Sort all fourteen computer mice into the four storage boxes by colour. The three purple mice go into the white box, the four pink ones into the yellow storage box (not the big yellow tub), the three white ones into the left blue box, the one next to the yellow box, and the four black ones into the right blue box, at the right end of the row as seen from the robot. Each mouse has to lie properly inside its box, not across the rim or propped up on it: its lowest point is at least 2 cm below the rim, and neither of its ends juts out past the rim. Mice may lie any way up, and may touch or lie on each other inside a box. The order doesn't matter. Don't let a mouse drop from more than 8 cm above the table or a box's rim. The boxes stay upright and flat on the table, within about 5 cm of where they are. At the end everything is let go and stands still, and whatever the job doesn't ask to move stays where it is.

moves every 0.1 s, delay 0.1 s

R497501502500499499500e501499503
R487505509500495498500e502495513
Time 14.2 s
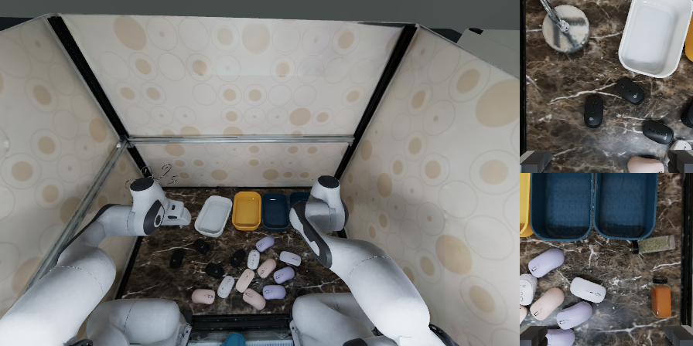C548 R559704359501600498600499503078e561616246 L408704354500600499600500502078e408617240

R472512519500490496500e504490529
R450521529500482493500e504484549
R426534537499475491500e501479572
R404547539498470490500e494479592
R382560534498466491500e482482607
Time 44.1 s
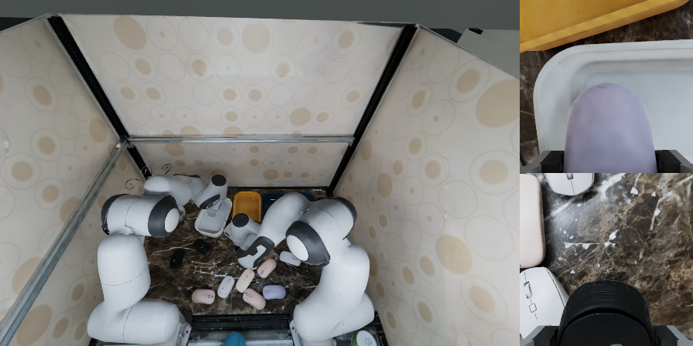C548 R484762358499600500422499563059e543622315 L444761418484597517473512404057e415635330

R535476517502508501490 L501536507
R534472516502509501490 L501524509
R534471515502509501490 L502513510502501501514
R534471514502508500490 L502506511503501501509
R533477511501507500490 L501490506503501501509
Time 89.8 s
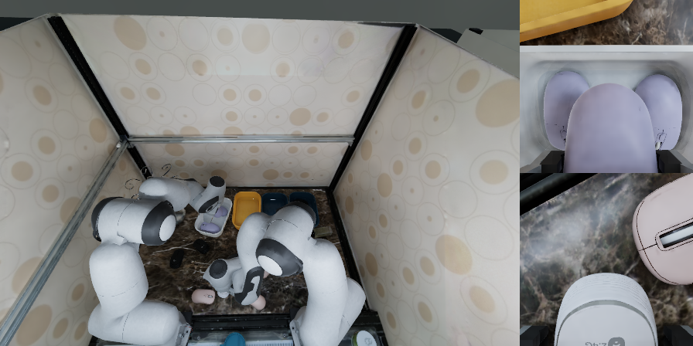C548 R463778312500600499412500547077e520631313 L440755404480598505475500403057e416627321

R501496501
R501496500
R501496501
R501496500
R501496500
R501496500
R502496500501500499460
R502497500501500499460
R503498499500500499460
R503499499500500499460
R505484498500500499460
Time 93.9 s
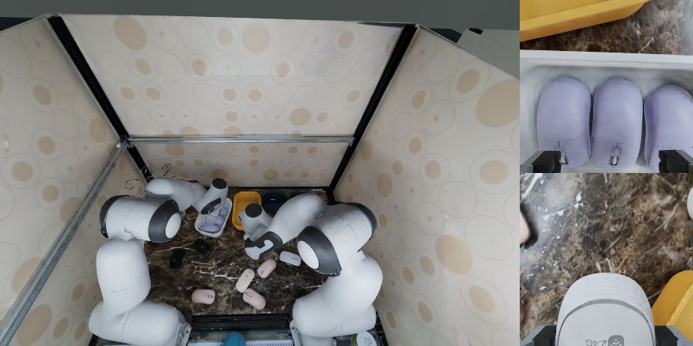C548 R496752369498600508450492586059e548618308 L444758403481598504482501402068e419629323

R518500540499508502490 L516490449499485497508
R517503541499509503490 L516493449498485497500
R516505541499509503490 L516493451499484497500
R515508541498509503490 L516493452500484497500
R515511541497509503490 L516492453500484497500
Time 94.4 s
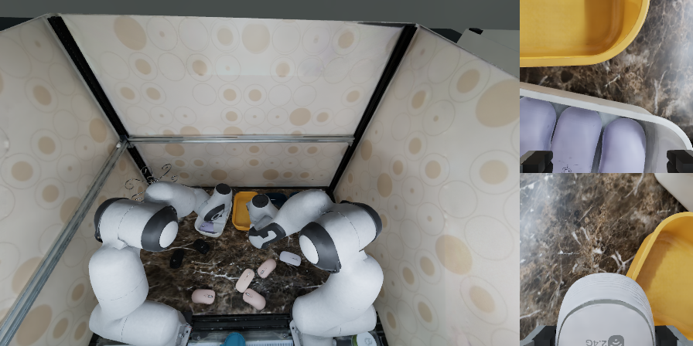C548 R503749381499599511459489590059e551618310 L451758389483598499501499400077e420625317

R514513542497510503490 L516492453501485496500
R514514543497510504490 L516492453501485496500
R514514544498511504490 L516492453502484496500
R515514544498511504490 L516493453502484496500
R515514543498511503490 L516493454502484496500
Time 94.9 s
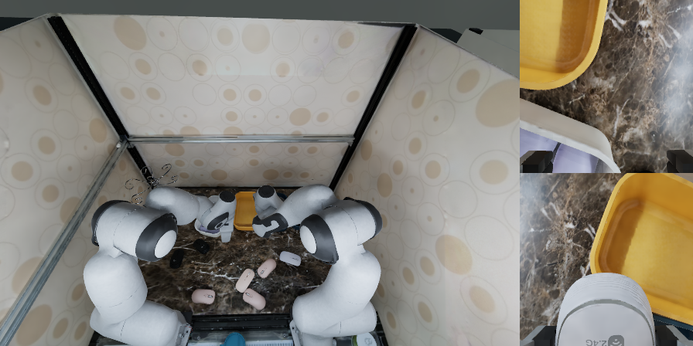C548 R510749394499599513469488594059e552620315 L458758376486599496520499402077e422622311

R516515543498511503490 L515494454502484496500
R516515544498511503490 L514495455502485497500
R516515544498510503490 L514496455502485497500
R517515544498510503490 L514497455502484497500
R517515544499511503490 L514498455502484496500
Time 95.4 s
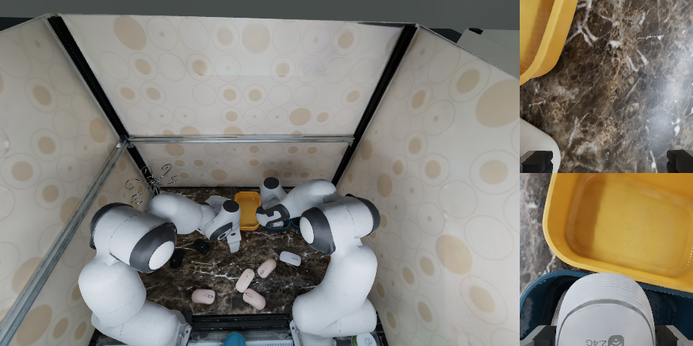C548 R517749406501599514480487597059e554624320 L466758363489599495538499407077e424620306

R518516545499511503490 L514498455502484496500
R518517544499511503490 L513498456503484497500
R518518544498510503490 L512498456503484497500
R518521544498510503490 L513497456503485497500
R518525544499511503490 L513497456503485497500
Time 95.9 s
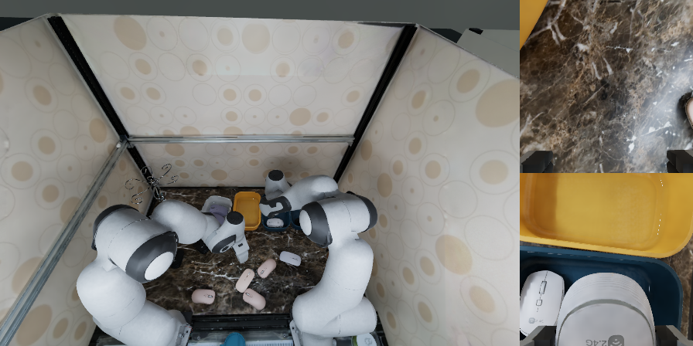C548 R523749419502599515492485599059e555627326 L474760350493600495555499417077e427619303

R513524534498508503490 L512497457503485497500
R508523524498506503490 L512497457503484497500
R503520515498503503490 L511497457503484497500
R501516511498502503490 L511497458503484497500
R501514509498502503490 L505496468503489498500
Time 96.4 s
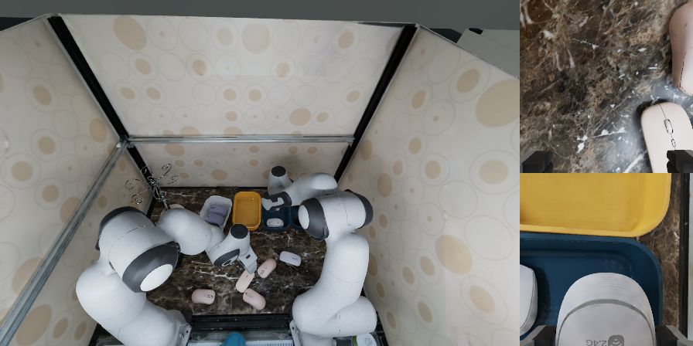C548 R526751425502599515498485599059e556631331 L481762336497600496570499429077e430618299

R501513509498502503490 L504495471503490498500
R501513508498501502490 L503494474503490498500
R501511506 L503494474503490498500
R501507504 L500494479503493498500
R501502502 L499494481502494498500
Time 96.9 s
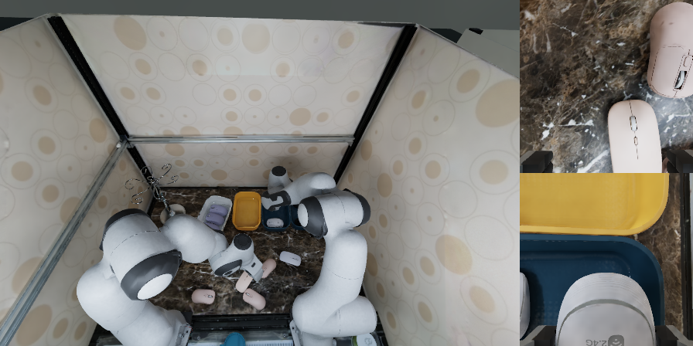C548 R526755427501599514501486599059e556634333 L486762328498600497578500437077e432618297

R501498500 L497494483502495499500
R501496499 L497494484502495499500
R500496498 L498494484503495499500
R500496497 L498494484503496498500
R500496497 L497494484503496498500
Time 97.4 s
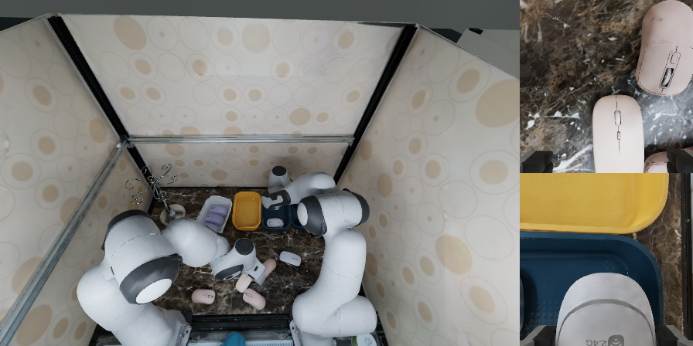C548 R526756428500599514499486599059e557635334 L488762325499600497582499442077e433618296

R500496497 L496494485503497499500
R500496497 L494494488503498499500
R500496497 L493494492
R500497497 L492494494
R500498497 L490494496
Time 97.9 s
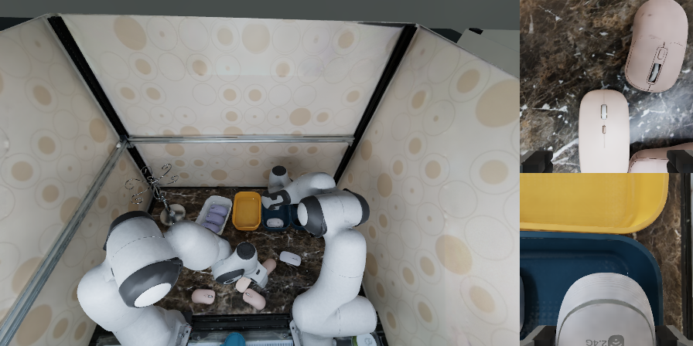C548 R526755428500599514499486599059e557635334 L489762322499600498584499445077e433618295

R500499497 L490494496
R500500496 L490494496
R500501497 L491494497
R500500498 L493495498
L496497500
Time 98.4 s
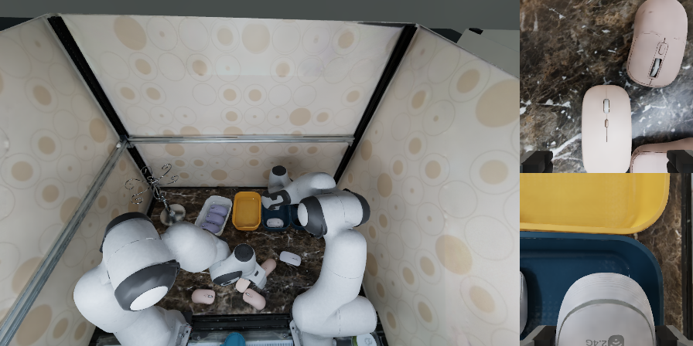C548 R526755427501599513499487599059e556634334 L487761321500600500583500445077e432617293

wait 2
L502502501
L502503501
L502503501
L502503501
L502503501
L502503501
L502502501
L502502501
R499513504 L504508501
R499525507 L506514501
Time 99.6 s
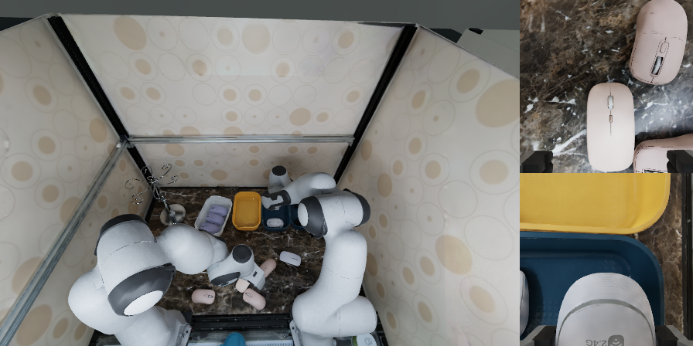C548 R526755427501599513499487599059e556635334 L487760321500600501583500445077e432616293

R498537508 L507519501
R498548509 L508523501
R499552508 L509527499
R499548507 L509528499
R500541508 L508527498
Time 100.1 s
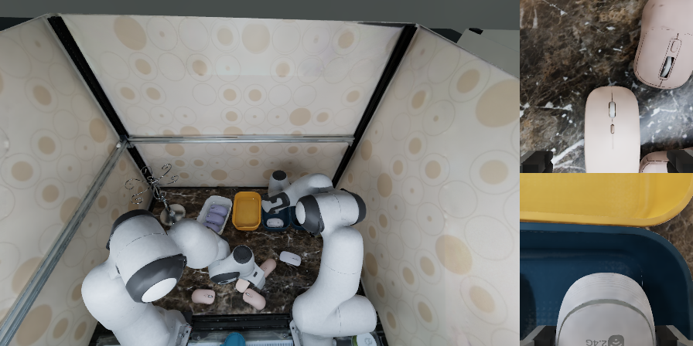C548 R526766426499599512499488599059e556638338 L487767322500600501583500445077e436620298

R500530509 L508521499
R500519510 L505517498
R499513511 L504514498
R499509511502500498490 L502512497
R500509511502500498490 L502511497
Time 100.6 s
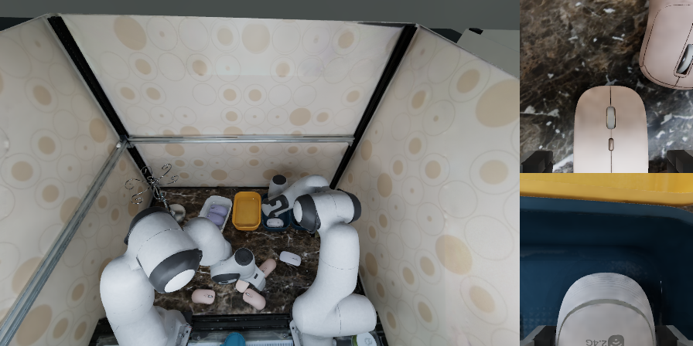C548 R526771426498599512499488599059e555642341 L487774321500600500583500445077e442624302

R500510510 L502510497
R500510509 L502510497
R500510508 L502510497
R499509506 L503508497
R499506504 L504505498
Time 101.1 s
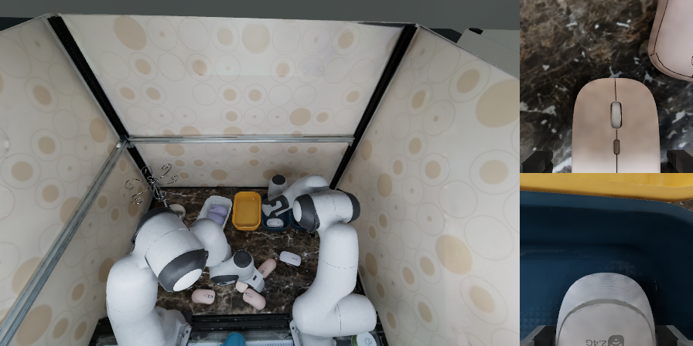C548 R526773428500599513500487599059e555644342 L486777321500600500583500445077e445626303

R499502502 L505503499
L505501499
R501497500 L505500500
R501496499 L505500499
R501497498 L504500499
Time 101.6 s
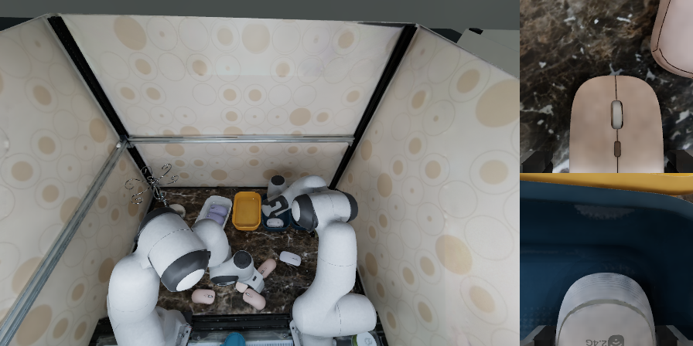C548 R526774429500599514499486599059e555645343 L486778320500600500583500445077e446627303

R501497498 L503500499
R501497498
R501497498
R501497498
R501497498
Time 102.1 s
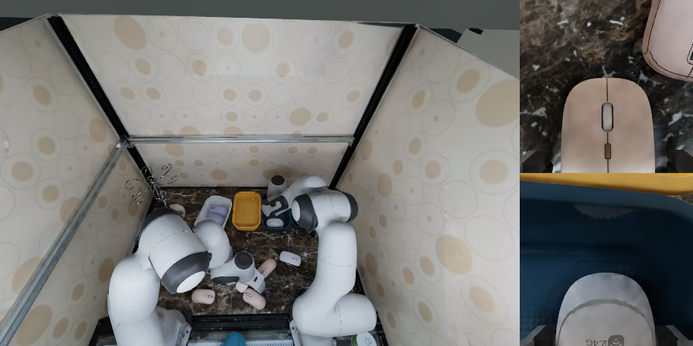C548 R526774429500599514499486599059e555645343 L487778320500600500583500445077e447627303

R501497498
R501497498
R501498497500500500514 L500500500499500500460
R501498497500500500509 L500500500499500500460
R502485492499500500509 L500500500499500500460
R503471488 L499497499499500500460
R504461485 L499497499499500500460
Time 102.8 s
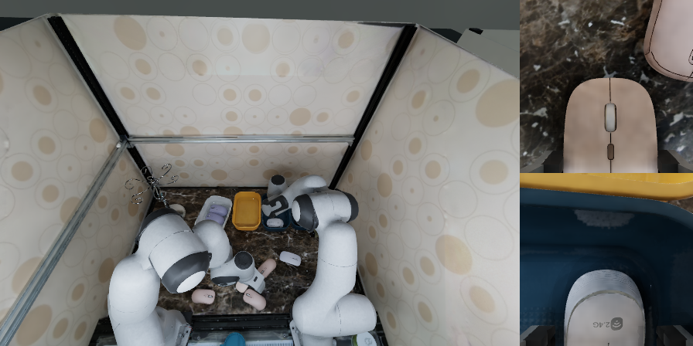C548 R526771428500599515499485599068e555643341 L487778320500600500583500445055e446626303

R506449484 L497477499499500500460
R509442485 L495457497
R516444475497501501510 L496444510499504500490
R522448464496500502510 L495436524500508500490
R524457458495499502507 L489447531502510501490
